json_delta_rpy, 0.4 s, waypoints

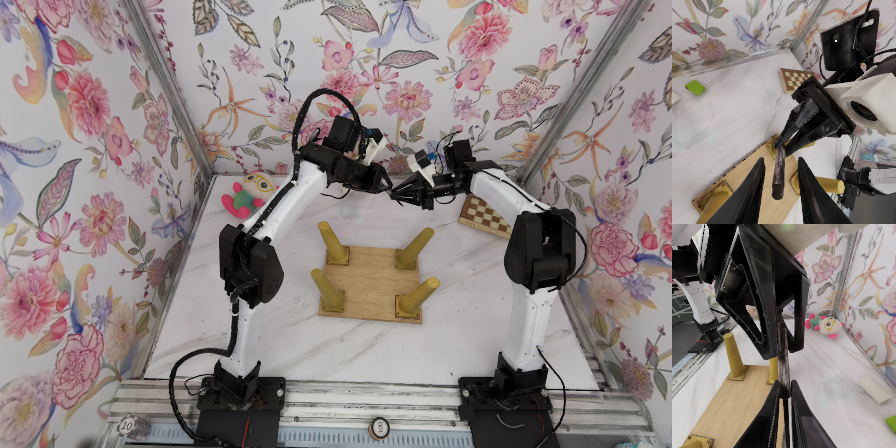R 429 -70 235, -4 98 -21, 100 2 -8, 12. L 428 -34 273, 29 -72 -63, -60 -65 47, 34. Camera -148 75 858, 61 1 -79, 0 -100 -1

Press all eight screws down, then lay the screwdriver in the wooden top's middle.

{"right": {"rotation": {"roll": -0.1, "pitch": 0.0, "yaw": 0.0}, "grip": 0.00}, "left": {"position": {"x": -0.9, "y": -0.1, "z": 2.3}, "rotation": {"roll": -0.2, "pitch": 0.0, "yaw": -0.4}}}
